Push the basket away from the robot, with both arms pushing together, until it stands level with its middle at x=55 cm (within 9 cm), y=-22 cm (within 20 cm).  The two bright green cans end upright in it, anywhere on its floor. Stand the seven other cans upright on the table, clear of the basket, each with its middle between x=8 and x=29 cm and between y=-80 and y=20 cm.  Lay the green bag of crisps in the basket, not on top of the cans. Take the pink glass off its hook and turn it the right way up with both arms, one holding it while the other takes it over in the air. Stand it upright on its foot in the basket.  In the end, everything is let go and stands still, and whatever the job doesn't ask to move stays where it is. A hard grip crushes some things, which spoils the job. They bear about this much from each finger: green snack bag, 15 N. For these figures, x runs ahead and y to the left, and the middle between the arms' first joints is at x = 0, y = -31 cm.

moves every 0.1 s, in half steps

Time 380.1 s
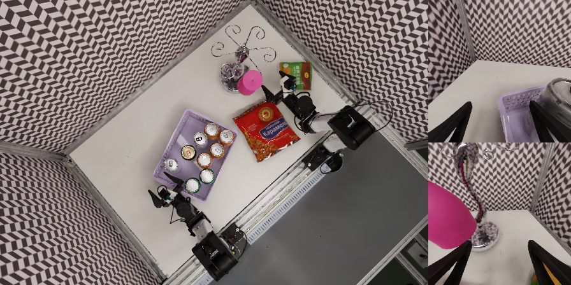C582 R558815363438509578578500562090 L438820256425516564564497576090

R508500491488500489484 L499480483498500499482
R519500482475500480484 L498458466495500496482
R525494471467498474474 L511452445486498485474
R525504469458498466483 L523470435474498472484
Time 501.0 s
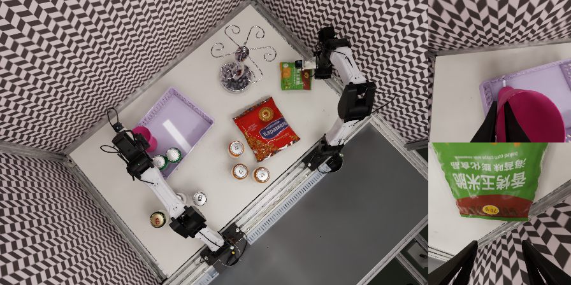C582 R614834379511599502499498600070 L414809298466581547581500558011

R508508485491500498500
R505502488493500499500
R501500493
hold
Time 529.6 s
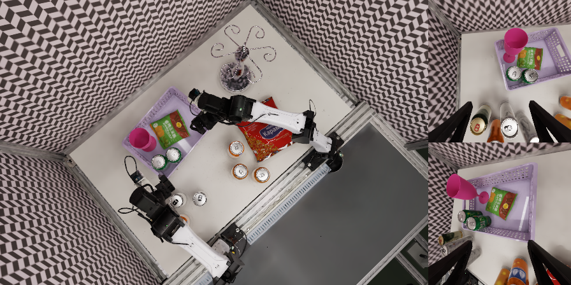C582 R482797316443582499556539573089 L438785253465581547580501559089

R503504500
hold
hold
hold
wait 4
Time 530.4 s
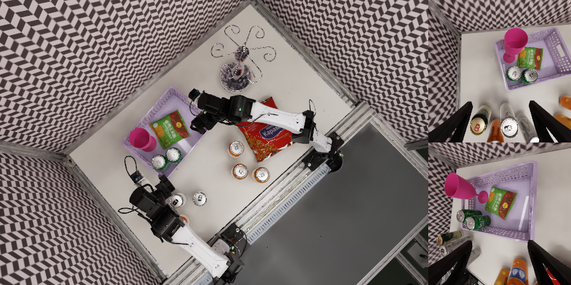C582 R482798316444583499556539573089 L438785253465581547580501559089

hold
R500496500
R500496500
R500496500
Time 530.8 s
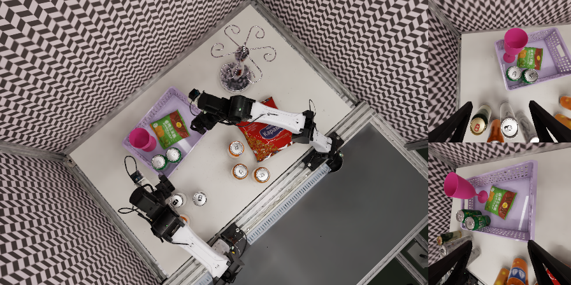C582 R482798316444583499556539573089 L438785253465581547580501559089

R500496500
R500496500
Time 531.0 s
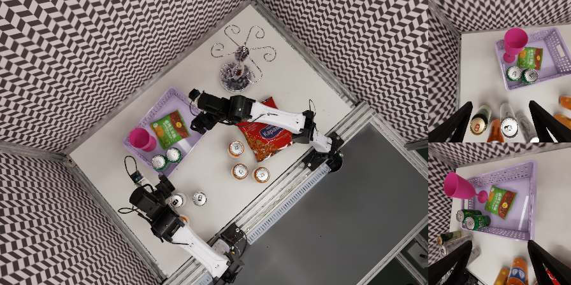C582 R482798316444583499556539573089 L438785253465581547580501559089

done
